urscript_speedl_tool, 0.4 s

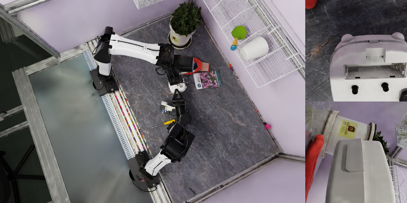R 148 853 225, -13 2 99, -33 -94 -2, 39. L 127 774 283, 29 96 0, 22 -7 -97, 56. Camera 941, 0 98 19, 100 0 0

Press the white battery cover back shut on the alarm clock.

speedl(in_tool([0.000, 0.000, 0.000, 0.00, 0.00, 0.00]), a=5) # right
rq_move(255) # right
speedl(in_tool([0.017, 0.015, 0.058, 0.00, -0.01, -0.02]), a=5) # left
rq_move(105) # left
